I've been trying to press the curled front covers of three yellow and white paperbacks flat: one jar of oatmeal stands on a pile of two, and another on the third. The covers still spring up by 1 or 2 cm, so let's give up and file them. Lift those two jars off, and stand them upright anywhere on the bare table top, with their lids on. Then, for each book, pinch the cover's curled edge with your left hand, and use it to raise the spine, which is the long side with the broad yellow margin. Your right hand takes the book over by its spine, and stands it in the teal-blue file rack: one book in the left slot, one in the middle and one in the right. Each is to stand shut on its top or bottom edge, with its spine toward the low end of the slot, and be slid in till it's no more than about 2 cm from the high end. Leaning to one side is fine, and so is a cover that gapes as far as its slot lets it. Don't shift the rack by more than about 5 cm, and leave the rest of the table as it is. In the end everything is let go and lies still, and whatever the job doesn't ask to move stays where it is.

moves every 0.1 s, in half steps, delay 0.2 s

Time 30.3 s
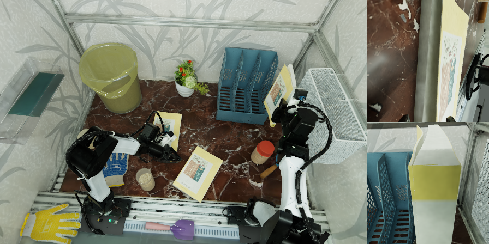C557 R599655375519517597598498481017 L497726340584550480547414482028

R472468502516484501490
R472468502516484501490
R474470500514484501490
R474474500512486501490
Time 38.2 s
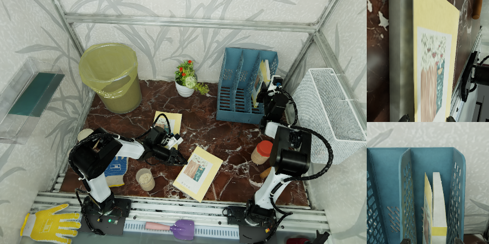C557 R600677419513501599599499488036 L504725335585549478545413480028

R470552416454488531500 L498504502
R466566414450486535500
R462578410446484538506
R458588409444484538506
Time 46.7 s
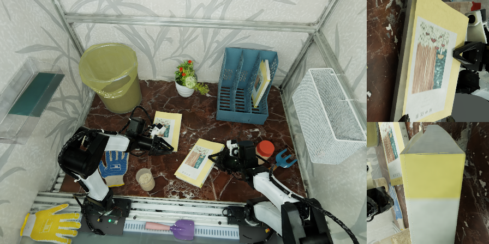C557 R532716341428555542549583474017 L488715348594530486530405497028

R514406537547496487490 L440496534504478506500
R516402537549496485490 L440498538505476508500
R512408531545496487490 L444498536505478508500
R518398535547498485490 L443498544507476510500
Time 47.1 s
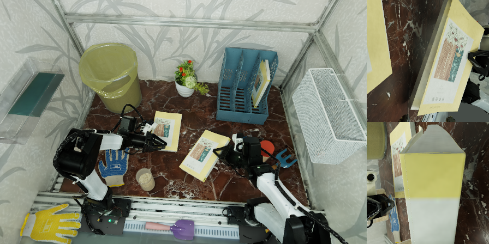C557 R537709346435555552556581483017 L480715355595532498531405497028

R520394537549500481490 L443498548507474510500
R516402533545498483490 L449494545507476510500
R520396537547500481490 L447496554509474509500
R525392538549502477490 L446498562511474511500
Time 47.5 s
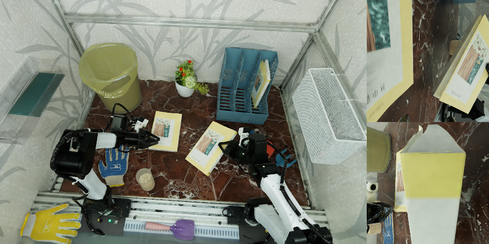C557 R542700350444554563563577490017 L471716362593535511536407499028

R518400533545500479490 L452498555511476509500
R522390537549502477490 L450508561511474511500
R527384538550504473490 L448524564509472513500
R522394535547502477490 L455524553505474512500
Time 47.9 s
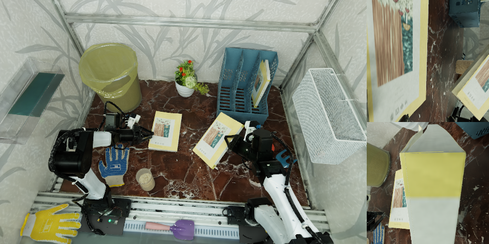C557 R548692354455553572572569494017 L464717370589539524540408499028

R524388536548502475490 L454532557505472512500
R527386538548504473490 L454538559509472513500
R520392535546502475490 L457538553507474512500
R525384540548504471490 L468524536505480508500
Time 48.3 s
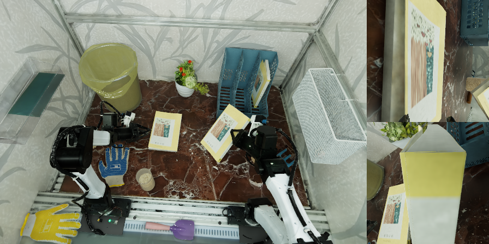C557 R554685358467550580580560496017 L458721377583543535546411501028

R531380544550508467490 L481504521504488504500
R539372551553510460490 L487498511502492502500
R544366555555512456490 L488502505
R544364559557512454490 L490502501496494500500
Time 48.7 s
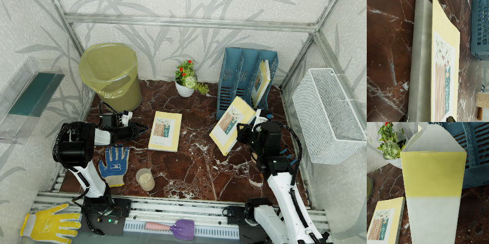C557 R560678361479547586588548496017 L455725382578545543549413501028

R540360559559512452490 L490504501
R525372546554506464490 L492502499
R521372545554504466490 L494502498
R519374541552504468490 L498502496
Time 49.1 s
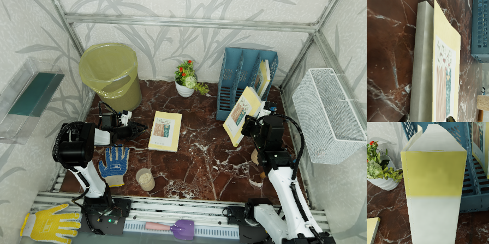C557 R568671367496541591596528492017 L454725383577545544550413502028

R519374543552504468490 L500502496
R510380535548500475490 L500502496
R506380532547500477490 L500502496
R504382528547498479490
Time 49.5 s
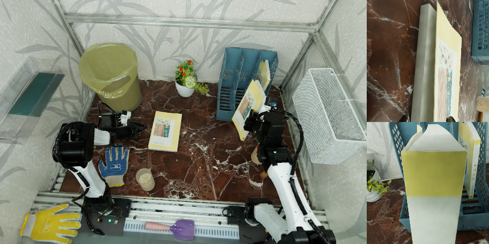C557 R573668372506535594598515489017 L454725383577546545550413503028

R502384528545498481490
R500386526545498483490
R500388524543498483490
R500388524545496483490
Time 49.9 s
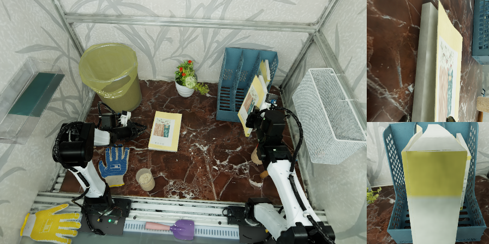C557 R575665374511531595599507487017 L454726383577546545550413504028

R500388524545496483490
R495390520543496487490
R491396517540494491490
R487398513538492493490
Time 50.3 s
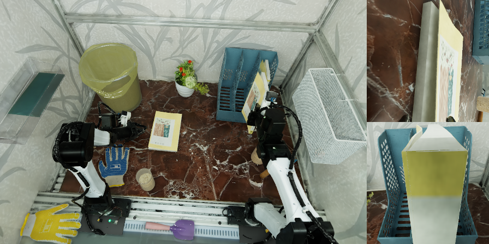C557 R577663376514527595599501485017 L454726383577546544550413504028

R487400511538492495490
R487402511538492495490
R487404511538492495490
R487408509536492496490
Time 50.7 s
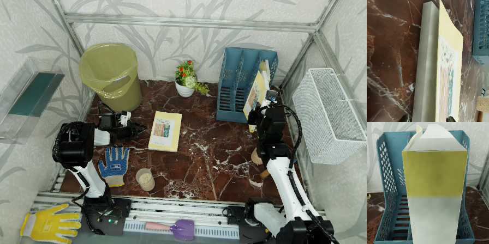C557 R578662377515525595599499484017 L454726383577546544550413504028

R486420507532494498490
R488440505524494498490
R492458503518496501490
R496470500514498501490
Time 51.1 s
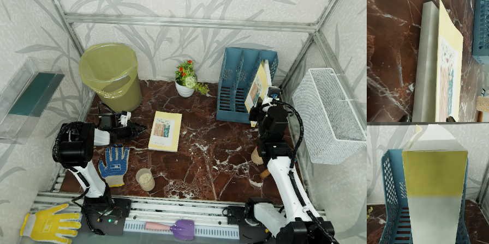C557 R578655378515517597599498485017 L454726383577546544550413504028

R498480500510498501490
R500488498
R500496498
hold
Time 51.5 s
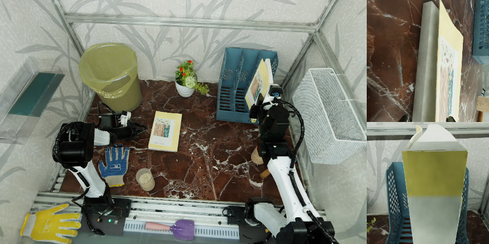C557 R577651378513510599599499487017 L454726383577546544550413504028

R500506498
R500506498
R500508498
R502508500
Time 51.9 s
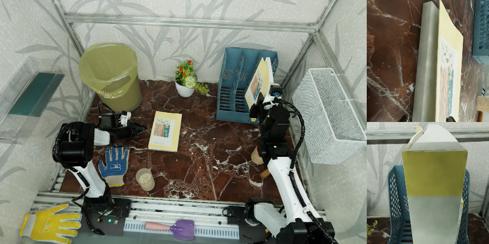C557 R577649378513508599599499487017 L454726383577546544550413504028

R502510500
R500510500
R500510500
R500510500
R506502530506502500490
R508494558514500499490
R509488582522500499490
R512500589518500499490
R512498585516500499490
R511492581516500499490
